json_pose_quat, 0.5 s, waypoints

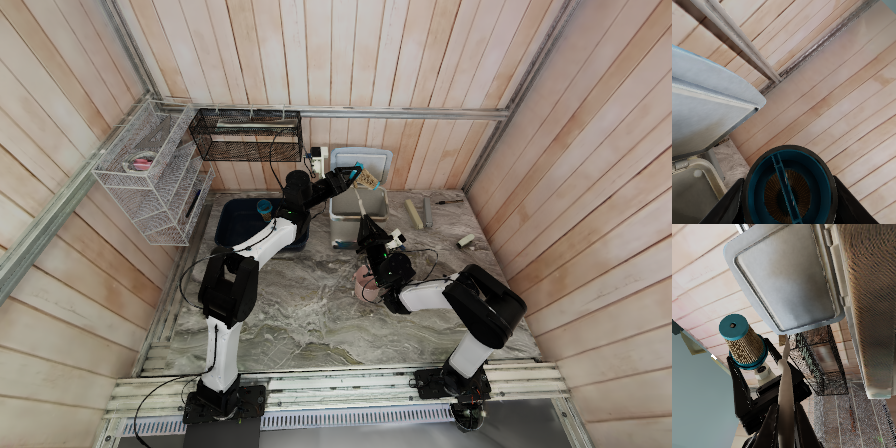R 397 -96 251, 95 18 25, 16 43 -89, 9. L 502 -69 340, 45 -88 17, -60 -15 79, 56. Camera -92 52 865, 61 -8 -79, -9 -100 3
{"right": {"position": [0.397, -0.096, 0.251], "rotation": [0.698, -0.385, 0.475, -0.373], "gripper": 0.009}, "left": {"position": [0.502, -0.069, 0.340], "rotation": [0.648, 0.642, -0.056, 0.406], "gripper": 0.056}}

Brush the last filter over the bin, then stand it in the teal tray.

{"right": {"position": [0.398, -0.098, 0.259], "rotation": [0.701, -0.374, 0.475, -0.378], "gripper": 0.000}, "left": {"position": [0.505, -0.067, 0.342], "rotation": [0.647, 0.643, -0.044, 0.406], "gripper": 0.015}}
